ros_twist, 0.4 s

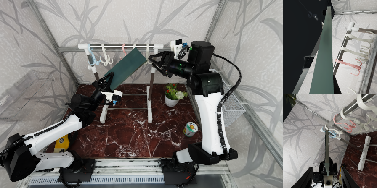R 292 -134 567, 59 80 -12, 37 -40 -84, 46. L 299 59 482, 62 -57 54, 39 -38 -84, 10. Camera -147 -76 843, 67 -1 -74, -1 -100 1

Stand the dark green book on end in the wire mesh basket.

right_twist: {linear: {x: 0.005, y: 0.000, z: -0.002}, angular: {x: 0.00, y: 0.00, z: -0.01}}
right_gripper: {position: 0.045}
left_twist: {linear: {x: -0.001, y: 0.000, z: -0.001}, angular: {x: 0.01, y: 0.00, z: -0.01}}
left_gripper: {position: 0.000}
